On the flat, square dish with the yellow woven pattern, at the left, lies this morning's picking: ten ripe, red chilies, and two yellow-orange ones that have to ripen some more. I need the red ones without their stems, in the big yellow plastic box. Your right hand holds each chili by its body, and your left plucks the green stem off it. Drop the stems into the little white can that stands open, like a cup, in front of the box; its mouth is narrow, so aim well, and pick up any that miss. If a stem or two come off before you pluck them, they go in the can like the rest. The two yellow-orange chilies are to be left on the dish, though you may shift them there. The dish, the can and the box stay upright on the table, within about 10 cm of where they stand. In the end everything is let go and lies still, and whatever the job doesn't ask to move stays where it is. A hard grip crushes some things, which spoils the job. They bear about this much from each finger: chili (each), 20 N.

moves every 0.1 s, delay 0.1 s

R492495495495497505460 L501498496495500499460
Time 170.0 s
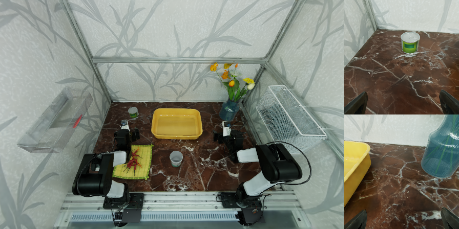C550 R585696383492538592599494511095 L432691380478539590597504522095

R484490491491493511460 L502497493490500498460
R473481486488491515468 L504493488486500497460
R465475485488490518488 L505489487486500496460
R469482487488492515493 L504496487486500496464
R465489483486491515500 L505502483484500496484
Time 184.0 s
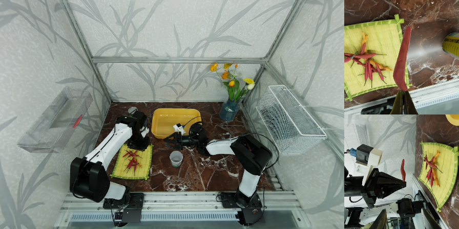C550 R493676349401514500514599498044 L465682339513599499598488482003

L512491507501488497500
L512491507501488496500
L513491507501487496500
L512491508502489496500
L510491508503493497500
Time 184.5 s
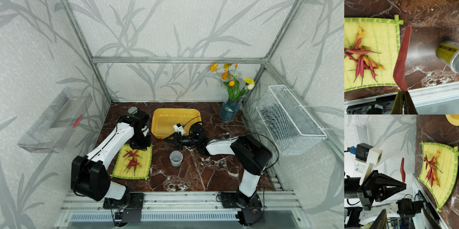C550 R493676349401514500514599498044 L468681339514599499599486497003

L507492508503496498500
L505492508503498498500
L505492507503499498500
L505492507503500498500
L504492507503500498500
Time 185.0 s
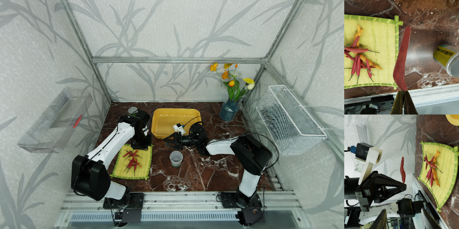C550 R493676349401514500514599498044 L469681340515599500599485502003

L504494505503500498500
L502497502
hold
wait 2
R489500503502500500500
R477501505504500500500
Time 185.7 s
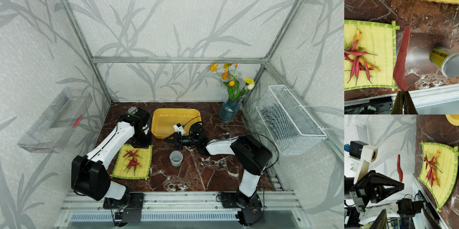C550 R493676349401514500514599498044 L470679341517599502599483502003

R464503506505499500500
R458509504505500499500
R462512504504501498500
R467512504504501498500
R473512505504502498500
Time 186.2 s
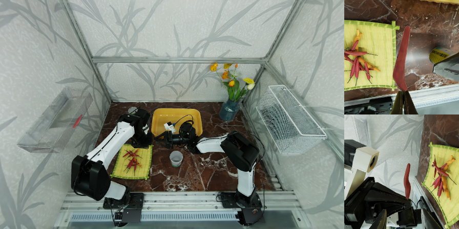C550 R478675350401512498512599504044 L470679341517599502599483502003

R477511505504502498500
R481512503503502497500
R485511502502501497500
R487511502502501497500
R489511501502501498500
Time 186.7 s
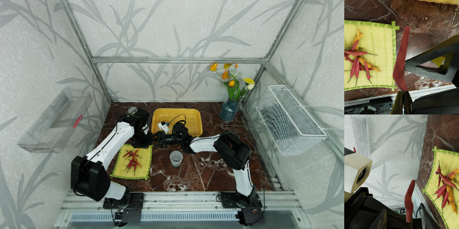C550 R470676351401512499512599508044 L470679341517599503599483502003

R489511499502500498500
R489511498503500498500
R489509498503499498500
R489508497503499498500
R492508496502499498500
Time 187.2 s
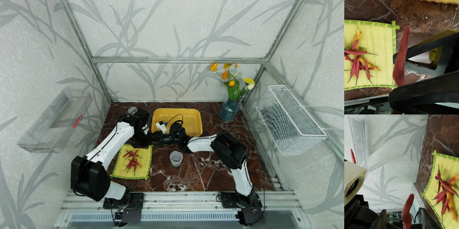C550 R467677352401513501513599510044 L470679341517599502599483502003

R494508495
R496508494
R496507494
R496507494501498498464
R496507494501498498464
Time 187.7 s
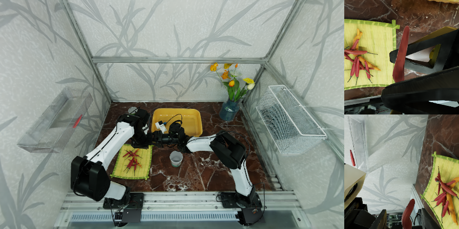C550 R466677353401513502513599511035 L470679341517599502599483502003

R498507496501498499482
R500506499
R500506499
R500505499
R501504500
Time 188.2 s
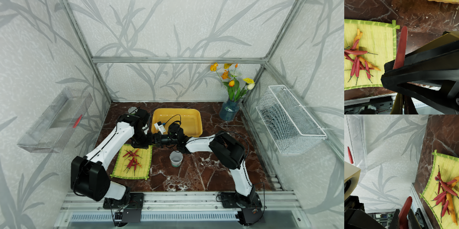C550 R465678351401513500513598513011 L470679341517599502599483502003

R501504500
R501504500
R501503500
R501503500
R501503500
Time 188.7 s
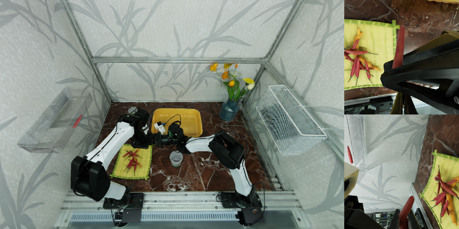C550 R465678351401513500513598513010 L470679341517599502599483502003

R501503500
R501502500
R501502500
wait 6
L500500499499492500500
L500500498497485500500
L500500498493463499500
L500500498490444499500
L500499499488429499500
L499499499486422499500
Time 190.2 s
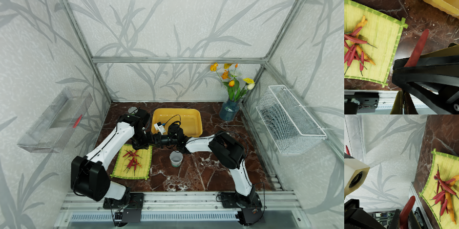C550 R465679351401514499514598513010 L470679341517599501592483536003

L499499492490441499500
L498499485494462500500
L497498481498484501500
R499496499 L496496478499495502500
R499495500 L495497480498501503500
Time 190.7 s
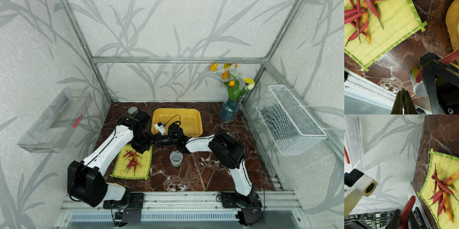C550 R465680351401515499515598512010 L472678338520598504559485579003

R499495500 L493493479499509504500
R499495500 L490489477499516505500
R499495500 L490491480499515505500
R499495500 L490493484498511504500
R499496500 L492496490498506504500
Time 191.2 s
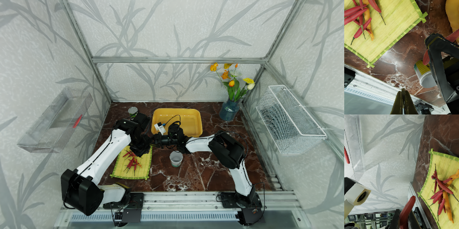C550 R465680351401515499515598512010 L471675333520598504567483572003

R499496500 L493496493498503504500
R500497500 L494496494499502503500
R500498500 L494496495499502503500
L495497496499501503500
L496498497
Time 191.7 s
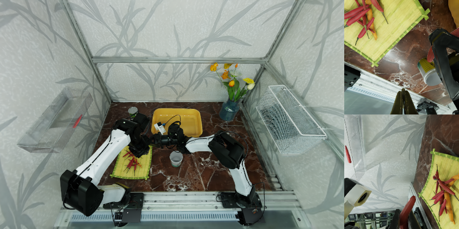C550 R465679351401514499514598513010 L471675331519598502570485570003

L497499498
L498500499
hold
hold
hold
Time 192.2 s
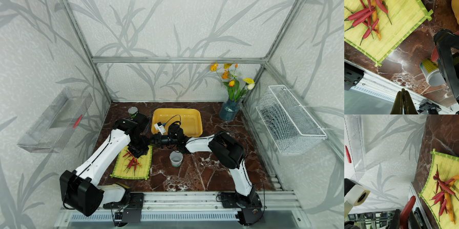C550 R465679351401514499514598513010 L469674330517599502571487570003

hold
R505499512500502494500
R509499524501503488500
R515498537501504484500 L509500503501504501500
R520491546503504485500 L516501505501508502500
R524490546503503486500 L521502506501511503500
R526495541503502485500 L526507509500511504500
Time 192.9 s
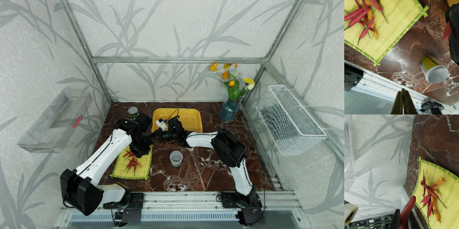C550 R468681361404527503528595512010 L473674330516599502575486565003

R526499536502500485500 L531510511500511504500
R526502534501500485500 L534511513501511504500
R528509533500500484500 L536514513501510503500
R530519534499501483500 L536516512502510503500
R530528531498501482500 L534517511502509503500
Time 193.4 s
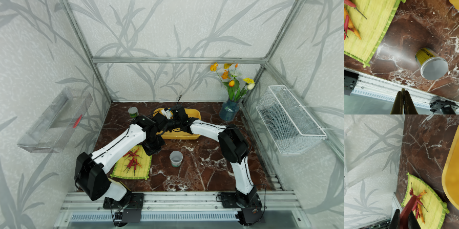C550 R477677377409540509541590516010 L485677333511599499586491550003

R531536529497501481500 L534520511502509504500
R532538529497501481500 L534522511502510504500
R531536529498501482500 L533523510502510504500
R530539526498502482500 L531524508502510503500
R529543523498502482500 L529524508502511503500
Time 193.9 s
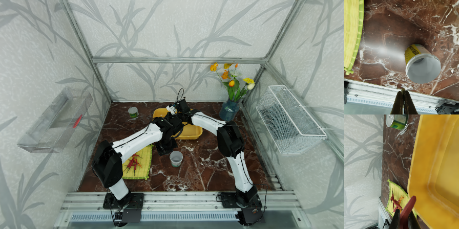C550 R486685389418556511557581514010 L499684334506600498593495536003

R527544519498502483500 L527523507502511503500
R523544515499502484500 L522521507502512503500
R520541511499502485500 L516518506501511503500
R516535509500502487500 L511514505501510503500
R513529509500502488500 L509512505501508503500
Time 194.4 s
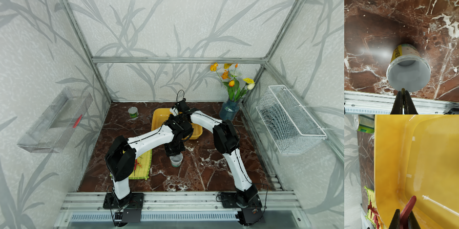C550 R493699395429570513571569513010 L508690335503600499597498522003

R511522508500502491500 L507511503501507503500
R510519507500502491500 L504510503501504502500
R509517505499502491500 L502509503500502502500
R508517504499502491500 L501508503
R507518502499502491500 L501508503
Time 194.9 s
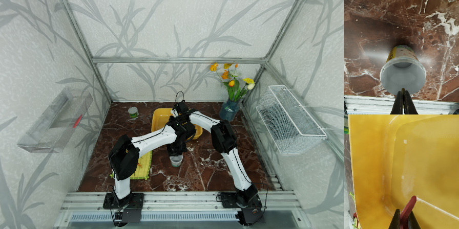C550 R496705397437576516577562512010 L510691336501600500599499516003

R506519500499501490500 L501508503
R505518499498501490500 L500508502
R504515499498501492500 L500506502
R505512499498500494516 L500503501500500501514
R505510499498500496516 L500502501500500500509
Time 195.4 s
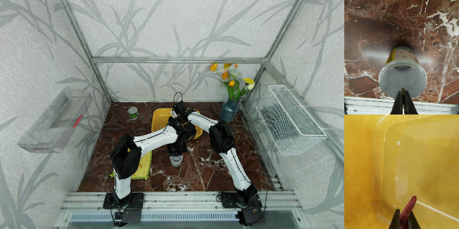C550 R496709398443580517582556511013 L510693336500600499599500515005

R504509499498500497510
R503508499498500497500
R503508499498500497500
R503507499498500498500
R502505499
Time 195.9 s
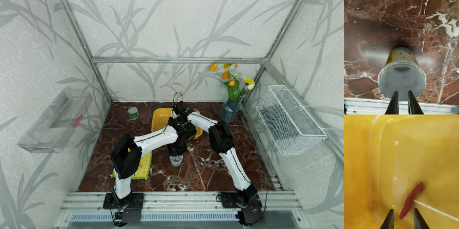C550 R497710398445581517583554511025 L510693336500600500599500515012

R502502499
hold
hold
hold
hold
R502486499498499507519 L489500501500508500500
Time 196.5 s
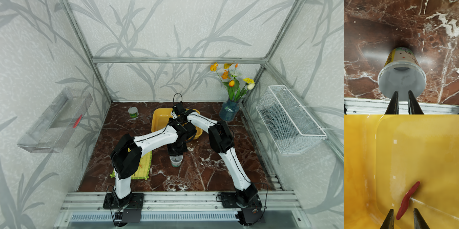C550 R497711397445582516584554510025 L510693336500600500599500515012

R503472497497499514519 L479499504500516500500
R503460488496498518510 L469498505500519500500
R505446483496499520500 L466492508501520499500
R501431482499499522500 L466489509502520498500
R496428477501498523500 L467490508502520498500
